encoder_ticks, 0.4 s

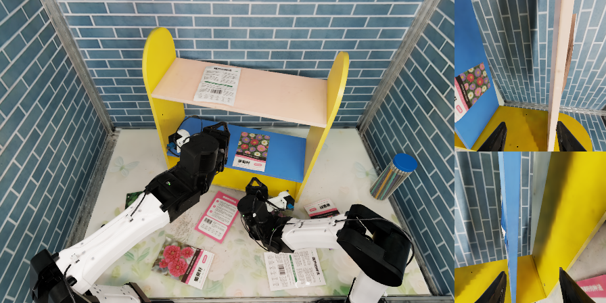R joints 54 101 46 26 53 110, 351 -42 128, 96 -2 -29, -29 -5 -96, 54. L joints -43 76 73 -9 -26 -94, 361 66 375, 94 -28 -18, 17 -8 98, 53. Camera -123 61 882, 64 -1 -77, -1 -100 1
2666,3199,2573,2347,2651,3300,54,1563,2917,2875,1946,1747,975,53

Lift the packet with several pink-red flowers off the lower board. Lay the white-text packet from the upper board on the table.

2711,3368,2726,2464,2875,3271,55,1600,2980,2989,1921,1679,964,58
